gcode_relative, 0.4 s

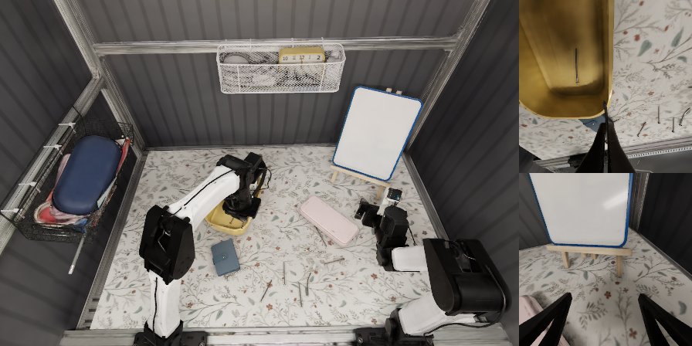R 388 -343 90, 92 -19 -35, -25 -96 -13, 90. L 333 101 117, -1 -1 -100, -34 -94 1, 2. Camera -102 39 890, 62 1 -78, -1 -100 -2

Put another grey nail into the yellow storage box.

T2 G91 G1 X43.2 Y16.7 Z-53.5 A0.2 B0.2 C1.9 S0.0
